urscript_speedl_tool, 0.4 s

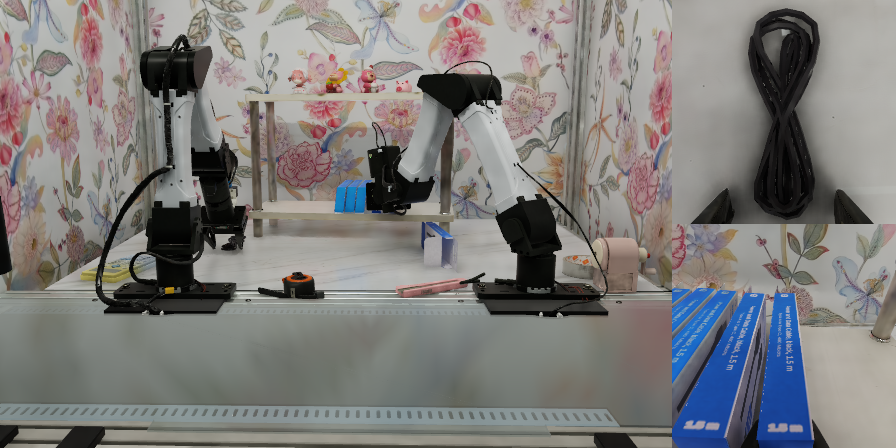R 129 228 1544, 13 18 98, 99 -4 -12, 22. L -250 318 1442, 4 86 51, 100 0 -8, 59. Camera 333, 0 19 98, 100 1 0

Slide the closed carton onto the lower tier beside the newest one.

speedl(in_tool([0.004, 0.004, 0.001, -0.01, 0.00, 0.02]), a=5) # right
rq_move(201) # right
speedl(in_tool([0.003, 0.001, 0.000, 0.01, 0.02, -0.01]), a=5) # left
rq_move(96) # left
